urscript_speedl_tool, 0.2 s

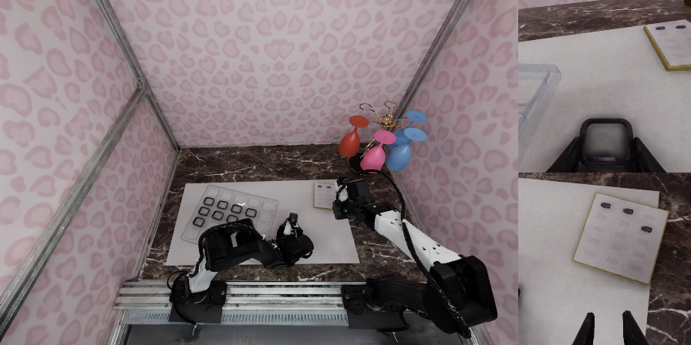R 275 783 409, -12 85 52, 99 4 16, 27. L 91 868 376, 18 45 87, 98 2 -21, 48. Camera 887, -4 79 61, 100 5 0

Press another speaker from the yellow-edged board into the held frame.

speedl(in_tool([0.000, 0.001, -0.002, 0.00, 0.04, -0.02]), a=5) # right
rq_move(175) # right
speedl(in_tool([-0.002, -0.003, 0.001, 0.00, 0.00, 0.00]), a=5) # left
rq_move(136) # left
